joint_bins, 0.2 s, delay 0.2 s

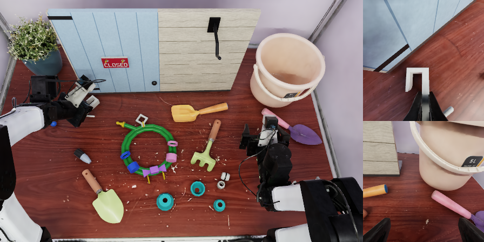R joints 4 89 9 63 10 -2, 350 -312 83, 94 -12 -33, -9 -99 11, 88. L joints 1 110 62 -9 25 34, 445 251 37, 50 -40 -77, -63 -77 -1, 8. Camera -7 -7 861, 44 -6 -90, -2 -100 5

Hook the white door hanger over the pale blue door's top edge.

128 128 128 128 128 128 255 103 112 114 128 78 69 0
